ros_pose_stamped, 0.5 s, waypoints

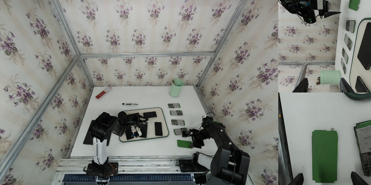R 143 -300 60, 3 37 -93, 99 -13 -2, 67. L 274 1 130, 0 -100 -1, -1 1 -100, 44. Camera -123 60 899, 67 -2 -75, -4 -100 -1
right_pose: {position: {x: 0.1431, y: -0.2999, z: 0.0601}, orientation: {x: -0.739, y: -0.646, z: -0.134, w: 0.132}}
right_gripper: {position: 0.0671}
left_pose: {position: {x: 0.2738, y: 0.0015, z: 0.1298}, orientation: {x: 0.003, y: -0.711, z: 0.703, w: 0.003}}
left_gripper: {position: 0.0445}

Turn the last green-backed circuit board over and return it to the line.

right_pose: {position: {x: 0.1380, y: -0.3020, z: 0.0131}, orientation: {x: -0.747, y: -0.637, z: -0.143, w: 0.122}}
right_gripper: {position: 0.0674}
left_pose: {position: {x: 0.2735, y: 0.0014, z: 0.1297}, orientation: {x: 0.002, y: -0.711, z: 0.703, w: 0.004}}
